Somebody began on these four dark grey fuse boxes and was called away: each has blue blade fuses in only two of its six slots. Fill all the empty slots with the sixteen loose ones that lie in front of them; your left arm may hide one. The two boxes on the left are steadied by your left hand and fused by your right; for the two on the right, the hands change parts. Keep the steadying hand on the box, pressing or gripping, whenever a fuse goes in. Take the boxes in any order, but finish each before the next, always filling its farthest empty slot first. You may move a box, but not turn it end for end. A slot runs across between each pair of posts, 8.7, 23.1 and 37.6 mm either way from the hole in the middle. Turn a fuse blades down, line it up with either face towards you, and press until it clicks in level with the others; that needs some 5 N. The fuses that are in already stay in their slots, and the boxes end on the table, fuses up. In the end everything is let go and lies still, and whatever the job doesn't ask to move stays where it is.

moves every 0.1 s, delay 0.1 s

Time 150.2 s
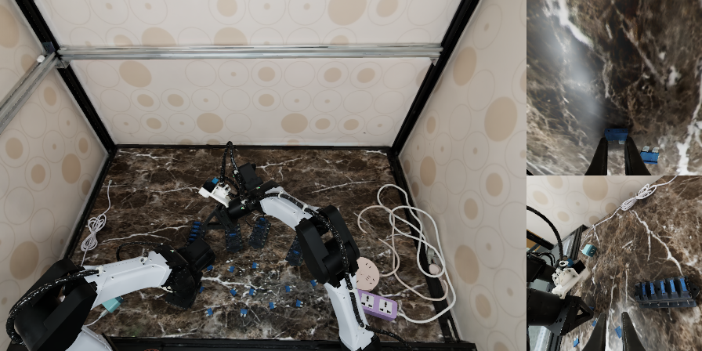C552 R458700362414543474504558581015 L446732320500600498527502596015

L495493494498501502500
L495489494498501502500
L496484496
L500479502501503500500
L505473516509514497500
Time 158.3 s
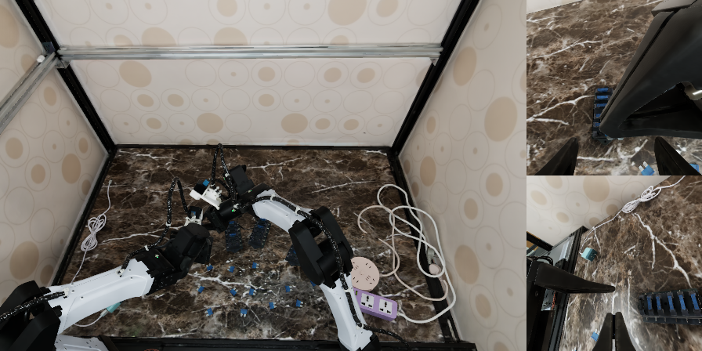C552 R452700361414543473503557582004 L449706356498567574599513490069

R517493499503500499500 L477496499493502501500
R527491497507500498500 L463494508488503503500
R537492492511500498500 L450495522480504504500
R542488488514500497500 L449494529475507503500
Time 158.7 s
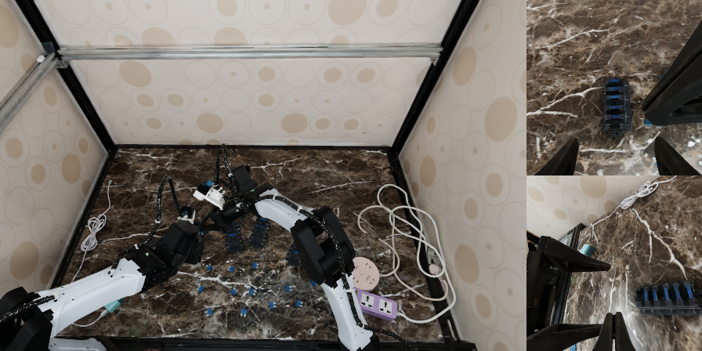C552 R456702361415546474505557582004 L441707356497573568599513491069

R538485487517500498500 L460497530471511501500
R532487489519500498500 L468507523467513499500
R523494491519499497500 L481516514464514496500
R516498494519499497500 L488517510464513493500
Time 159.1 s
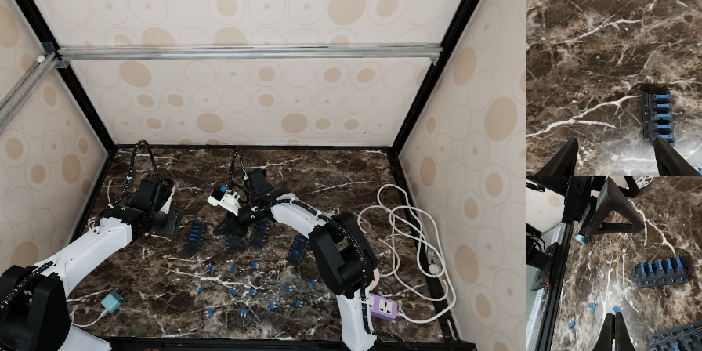C552 R467700357416551480508547588004 L425705370497588548599510487069

R507501498520500497500 L500517507465510489500
R501502499520500498500 L507517504465507486500
R492503502520501498500 L519519499466504483500
R483503502521500498500 L527520496466502481500
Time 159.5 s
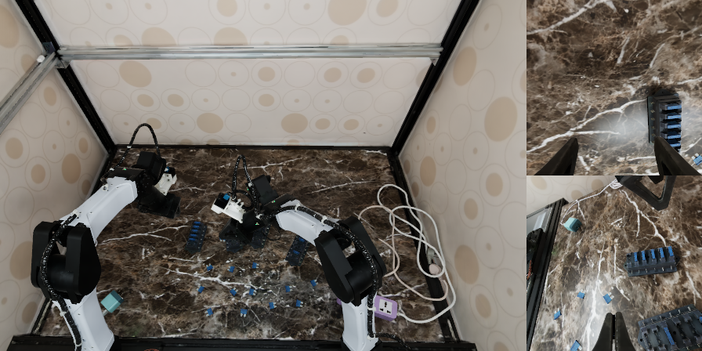C552 R470704356419558488510534593004 L423710380509598520598495481069

R473504504521500498500 L535520491469500480500
R467507507520501498500 L539519488471497479500
R461512510519502498500 L535516483476496483500
R457519514517503498500 L529512483481496486500
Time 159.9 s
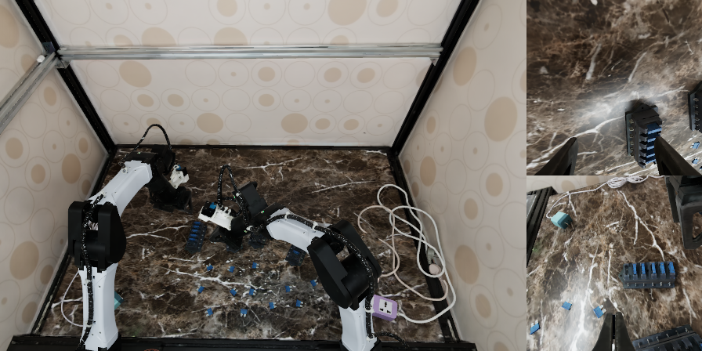C552 R461706355421561497509517598004 L432719385526597496595474484069

R460517517514503498500 L522509482486497491500
R465510519513504500500 L518507484490498494500
R476502519510504502500 L515508486493499496500
R483499517507503503500 L513512486494499497500
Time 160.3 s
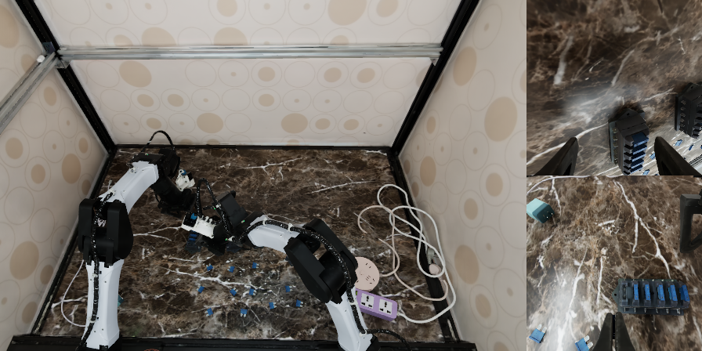C552 R450715356424565503509507599004 L437722383533594489593466489069

R488499514505502503500 L511514487494499498500
R489499512504502502500 L511512490495499498500
R491499509503501502500 L510508493496500498500
R492497507503501502500 L508507492496500498500
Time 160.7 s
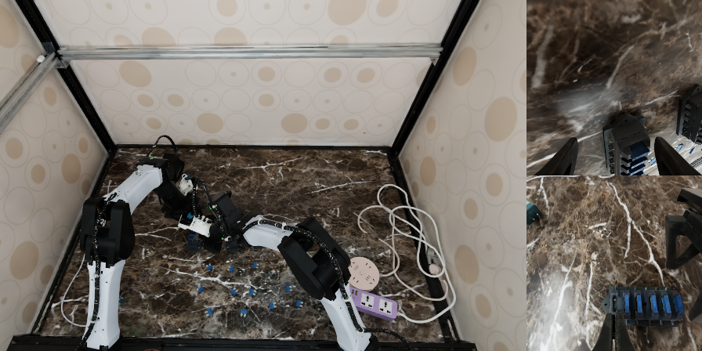C552 R448717359424565506511504599004 L439726382533593487593465490069

R493496505503501503500 L506507490495500498500
R494495505503501503500 L505506489495499498500
R494495504503501503500 L505504490495499498500
R495496503502500502500 L505502490495500498500
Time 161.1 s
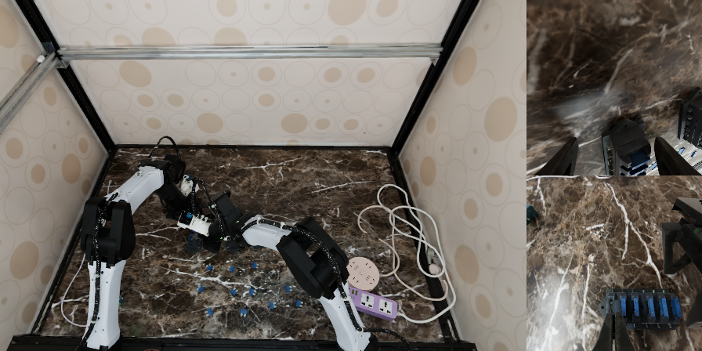C552 R447717360424564507511503599004 L439727381534593488593465490069

R495497503 L505500491495500498500
R496497502 L504500492495500498500
R497497502 L503500492496500499500
R498496501 L501501494496500500500
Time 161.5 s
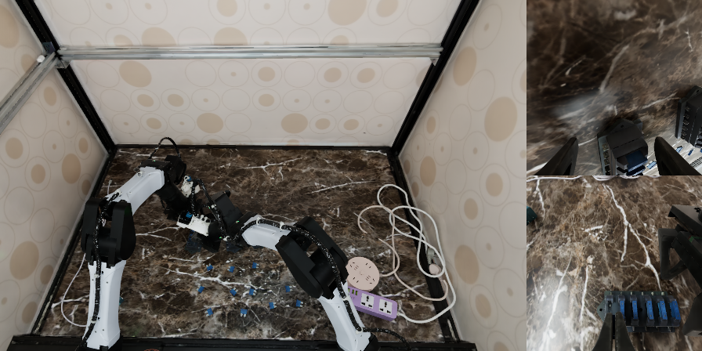C552 R446717361423564507511502599004 L441727380535593486593463491069

R498497501 L500501497
R499498501 L499501498
hold
L500498502
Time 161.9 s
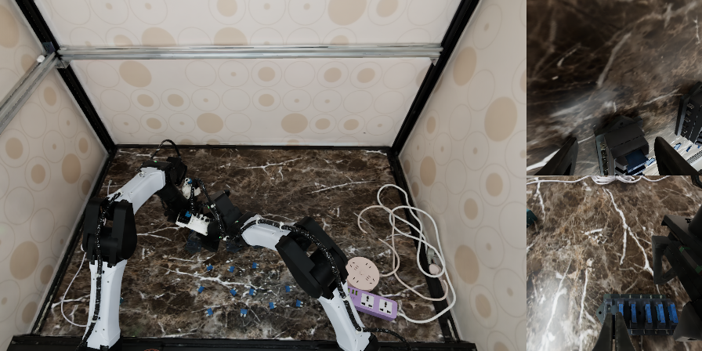C552 R446716361423563508511502599004 L441728379535592483593463492069

L500498502
L500499503
L499499502
hold
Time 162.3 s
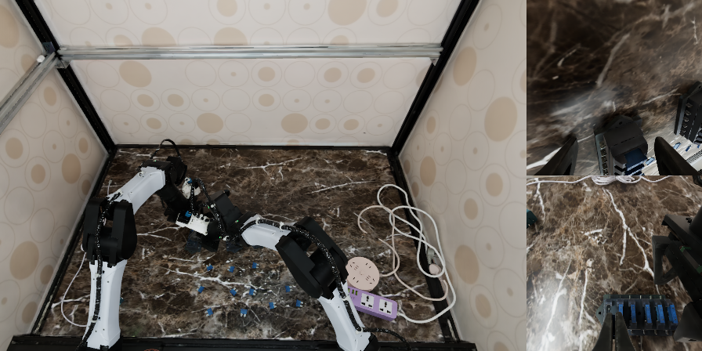C552 R446716361422563508511502599004 L441727379535592483593463492069

hold
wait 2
L501502498501500500494
L502503496501500500494
R500501500 L504504495501500500489
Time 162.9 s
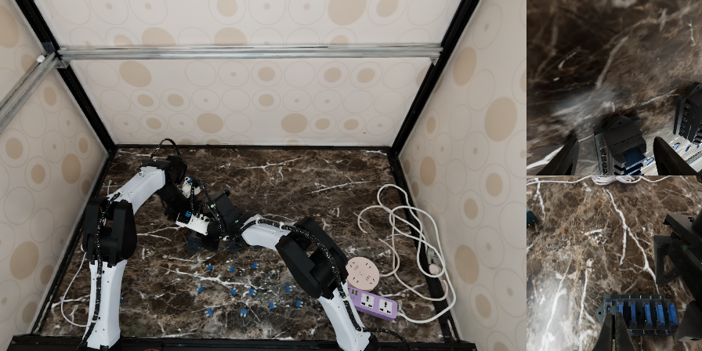C552 R446716361422563508511502599004 L441728379535592483593463492066

R499501499 L505503495501500500489
R497501499 L505501496502500500489
R496501499 L505500497502501500489
R494501498 L504500498502501500489
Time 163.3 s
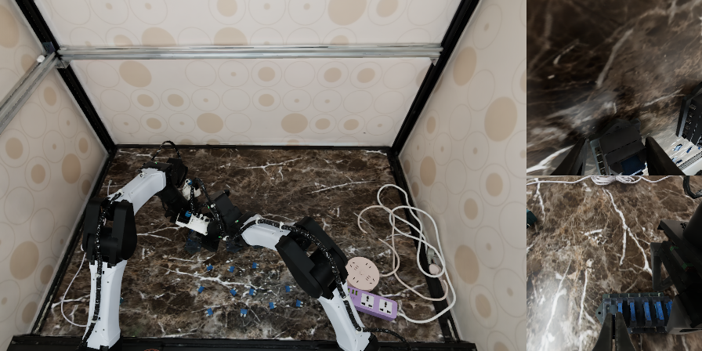C552 R445716361422563508511501599004 L441729378535592483593463493051

R493502497 L503499499502501500489
R493502497 L502499499502500500494
R494503497 L502499499502500500494
R496502498 L502499499502501500494
